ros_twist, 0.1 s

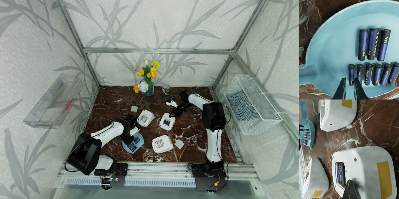R 365 -96 63, -22 67 -71, 67 -42 -61, 0. L 178 220 35, 0 1 -100, -71 -70 0, 14. Camera -131 60 892, 62 1 -78, 1 -100 0

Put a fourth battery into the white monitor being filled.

right_twist: {linear: {x: 0.000, y: 0.000, z: 0.000}, angular: {x: 0.00, y: 0.00, z: 0.00}}
right_gripper: {position: 0.000}
left_twist: {linear: {x: 0.004, y: 0.000, z: -0.004}, angular: {x: 0.00, y: 0.00, z: 0.00}}
left_gripper: {position: 0.014}
